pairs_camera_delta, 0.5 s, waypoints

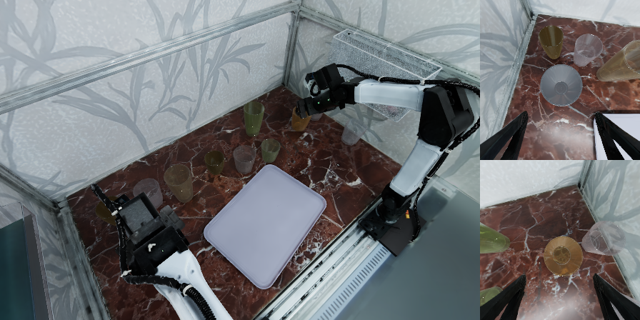R 273 -205 924, -19 -1 98, 94 -28 18, 95. L -229 187 586, -45 18 87, 66 -60 46, 95. Camera 759, 0 -60 -80

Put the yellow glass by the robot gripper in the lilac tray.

R: position x=+5 y=+9 z=+8 rotation rx=-4.0 ry=+1.4 rz=+0.9 | L: position x=+3 y=+2 z=-2 rotation rx=-1.1 ry=+1.9 rz=-0.1
